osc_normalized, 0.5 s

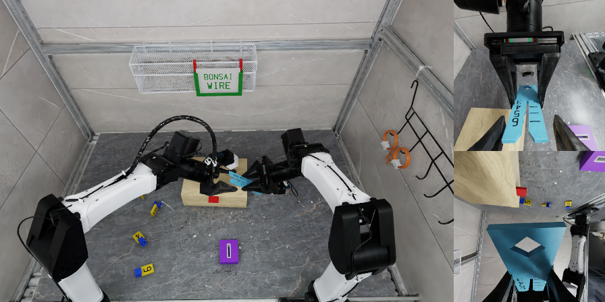R 316 -115 219, 3 86 -51, -99 -3 -10, 38. L 308 -73 244, 5 -87 -49, -99 0 -10, 56. Camera -129 -58 885, 65 0 -76, -1 -100 -1

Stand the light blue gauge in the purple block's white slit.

[0.000, 0.000, 0.000, 0.000, 0.000, 0.000, 1.00, -0.001, 0.000, 0.003, 0.000, 0.000, 0.000, -0.18]
